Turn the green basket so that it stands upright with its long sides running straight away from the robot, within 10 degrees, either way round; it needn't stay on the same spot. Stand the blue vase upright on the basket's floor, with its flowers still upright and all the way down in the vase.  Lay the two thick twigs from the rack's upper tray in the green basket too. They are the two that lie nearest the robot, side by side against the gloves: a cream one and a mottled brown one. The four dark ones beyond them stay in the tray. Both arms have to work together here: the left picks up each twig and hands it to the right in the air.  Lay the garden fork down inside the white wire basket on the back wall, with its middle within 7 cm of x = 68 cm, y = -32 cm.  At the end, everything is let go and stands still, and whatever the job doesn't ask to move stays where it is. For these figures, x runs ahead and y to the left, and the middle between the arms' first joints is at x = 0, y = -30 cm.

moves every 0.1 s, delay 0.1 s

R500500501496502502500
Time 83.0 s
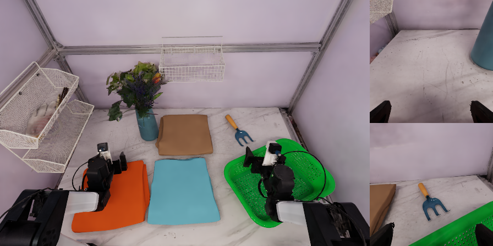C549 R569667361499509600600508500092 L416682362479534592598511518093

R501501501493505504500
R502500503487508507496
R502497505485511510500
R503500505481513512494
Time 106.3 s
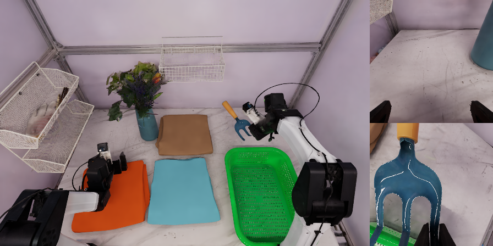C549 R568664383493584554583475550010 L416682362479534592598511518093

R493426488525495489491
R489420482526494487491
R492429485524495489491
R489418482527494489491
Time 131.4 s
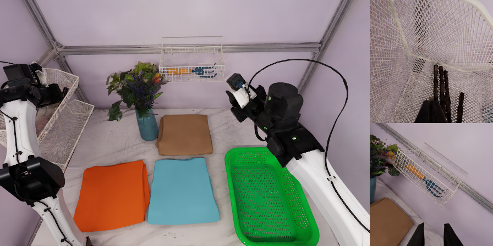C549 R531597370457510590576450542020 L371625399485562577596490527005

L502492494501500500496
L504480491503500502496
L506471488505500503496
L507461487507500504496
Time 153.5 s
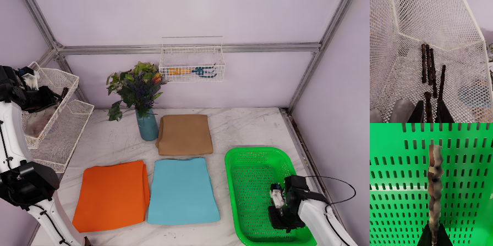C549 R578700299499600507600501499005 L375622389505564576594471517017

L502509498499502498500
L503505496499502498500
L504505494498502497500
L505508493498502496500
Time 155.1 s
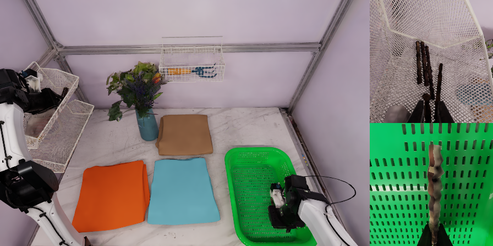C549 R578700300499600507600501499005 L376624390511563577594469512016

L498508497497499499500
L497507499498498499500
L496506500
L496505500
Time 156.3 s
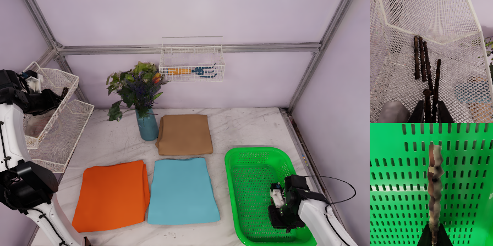C549 R578700300499600507600501499005 L377624389512564576594467513016

L497505501
R500500500500500500516 L495504500
R500500500500500500516 L494504499
R500500500500500500513 L494503500
L494503500
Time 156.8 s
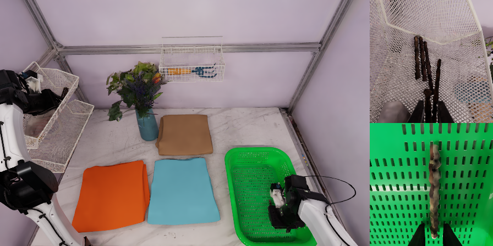C549 R578700300499600507600501499019 L377624389512564576594467513016

R500486501502500500500 L494503500498500501493
R500475502504500500500 L494503500499500501493
R500468502505500501500 L496503501499500501491
R499476497 L498502502500500501493
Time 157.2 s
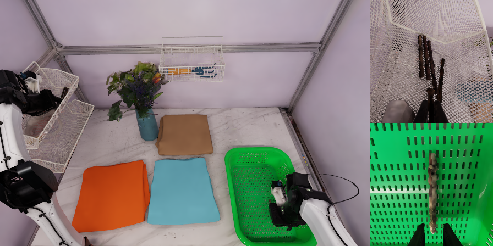C549 R578695302500599511600500499019 L376625388512565575593467514007

R497483492499500502500 L498502502500500501495
R496486491498500502500 L498502502
R497485493 L499502502
R497485495501500502500 L499502502
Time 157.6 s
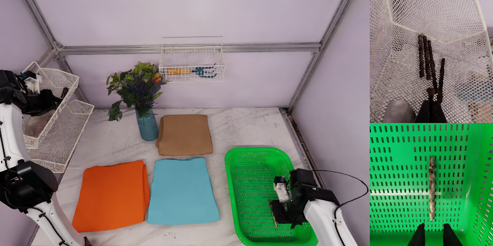C549 R578689302501599514600499500019 L376625388512565575593467514006

R497488495 L499502501
R497490495 L499502501
R498490496500500502500 L499502501
R498490497 L499502501
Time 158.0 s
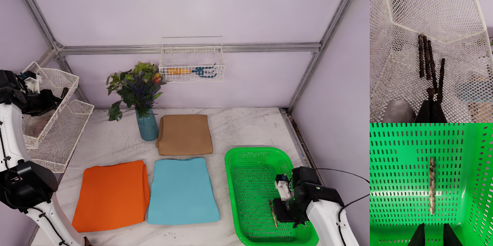C549 R578685303501599515600499500019 L376625388512565575593467514006

R498492496 L499502501
R498494496 L499502501
R498497496 L499502501
R498498496 L499502501
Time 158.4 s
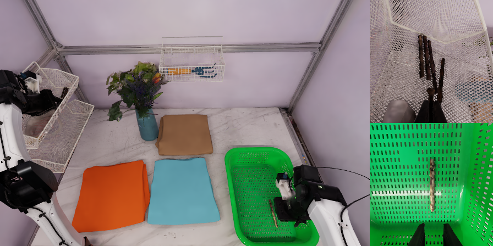C549 R578683303501599515600500500019 L376625388512565575593467514006

R498498497 L499502501
R498498498 L499502501
R499499498 L499502501
L499502501
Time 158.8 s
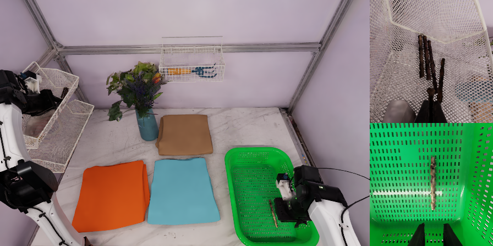C549 R578683302500599515600500499019 L376625388512565575593467514006

L499502501
L499502501
L499502501
L499502501
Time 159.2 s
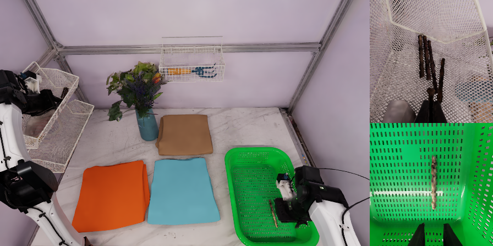C549 R578682302499599515600501500019 L376625388512565575593467514006

L499502501
L499502501
R500482503505500500505 L502491497501500502496
R499463506509500501505 L504481493504500503496
R490454510510501504500 L506474490505500504496
R480457511506502508500 L507467488506500504496
R472467507501502512500 L509460486508500505496
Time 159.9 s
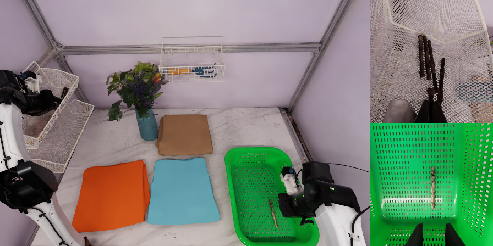C549 R578671305499597526600501500024 L376625388511565575594468514006

R459470509497504517500 L511444481510497507496
R450467513495506521500 L513428477512494508496
R460477510495506517500 L514429481513496507496
R477489504496507511500 L515431487516498506496
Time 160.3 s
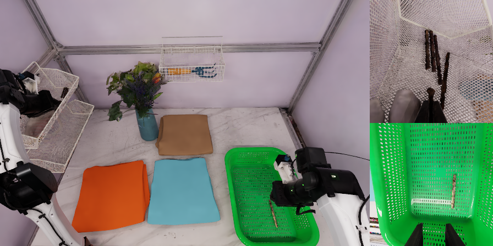C549 R566660310485595527599515501024 L375623385505568573594472520006

R473487504495508513500 L527423484518500503496
R478489504496506510500 L528429487517501501496
R482491506498504508500 L527431489518502502496
R474485509497505511500 L534420484520502501496
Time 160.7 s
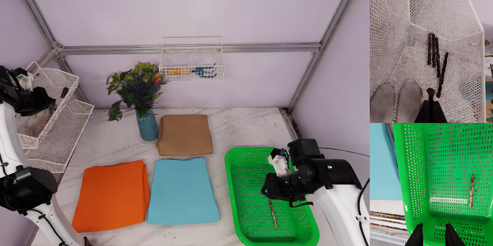C549 R559656312476594525597525496024 L375617381500568573593474525006

R477488509498504509500 L532429486519502501496
R482490508498503508500 L530432489519503501496
R480489508498504509500 L538437487518505497496
R472483512498505512500 L547440484518507492496
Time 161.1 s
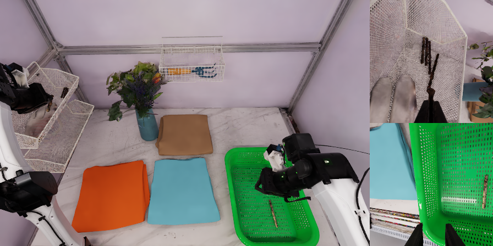C549 R554652313470592524594532494024 L378611379499566575592472526006

R475485511498504510500 L545443486517508493496
R471483512498504512500 L551439483519510491496
R480490509498504508500 L542438488520509495496
R485492508499503506500 L537443490519508496496
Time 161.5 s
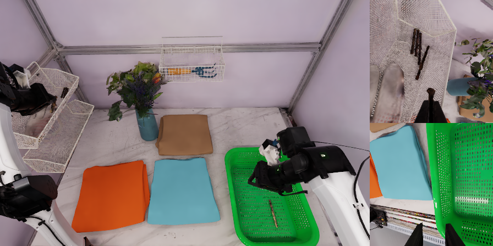C549 R547647316462589524591541491024 L384610375505567574590465526006

R480488510499503508500 L542442489520509494496
R471481513499504512500 L551444486519511490496
R473483513500503510500 L547443488520511492496
R482490510500503507500 L539439491521509496496
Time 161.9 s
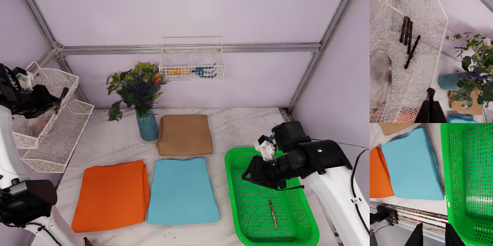C549 R542643318456587524588547489024 L389609372511567574587457525006

R479488511499504509500 L541440489521510494496
R482490510500503507500 L537444491520509495496
R473482513501503511500 L547445487520511491496
R467478514501504513500 L554442485520512489496
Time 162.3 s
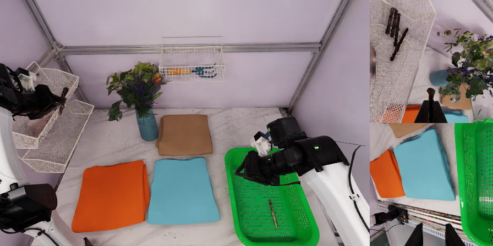C549 R537640320451584525584552487024 L394608371517565574584451523006

R472481513501503511500 L549443486520511491496
R469479515501503512500 L551440485521511490496
R478486513500503509500 L541444487520510493496
R472480513501504511505 L548446486519511490496
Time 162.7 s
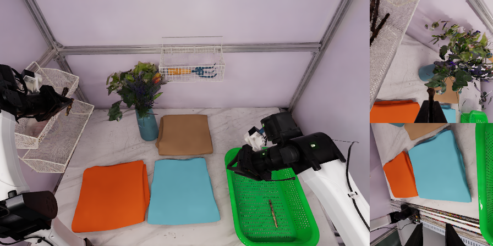C549 R530635322444579526579560486024 L402606368526562574580443520006

R467476514501504513505 L554447485519512488496
R472479512501504511500 L548448485519511490496
R469476514502504513500 L551446483519512489496
R477484512501504509500 L540444486520510492496
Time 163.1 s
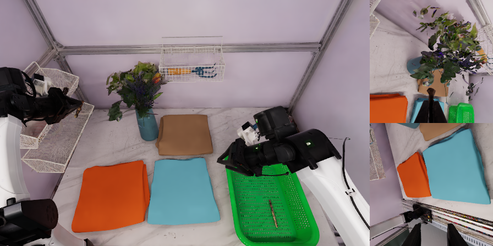C549 R522629324438573528572567484028 L411606366535560572574435518006

R470478512502504512500 L547448484518511490496
R465473513503504514500 L554450483518513488496
R459467514504505516500 L561452481517514485496
R468473514503504513500 L549450482518512488496
